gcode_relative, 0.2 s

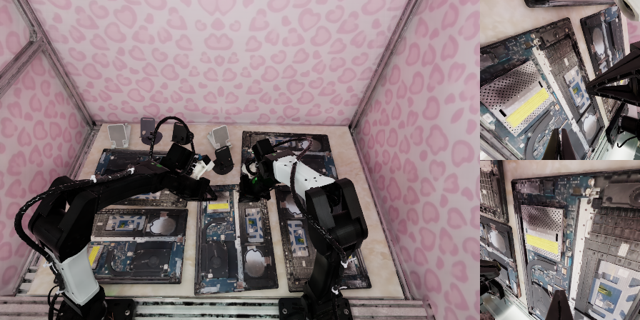R 319 -100 85, -1 52 -85, 8 -85 -52, 0. L 318 -9 99, 4 -70 -71, -35 -68 65, 0. Camera -139 -80 882, 62 -2 -79, -1 -100 2

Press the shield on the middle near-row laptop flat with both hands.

T1 G91 G1 X3.6 Y17.8 Z-2.9 A0.2 B0.0 C1.2 S0.0
T2 G91 G1 X11.8 Y3.8 Z-6.6 A1.6 B2.0 C1.9 S0.0
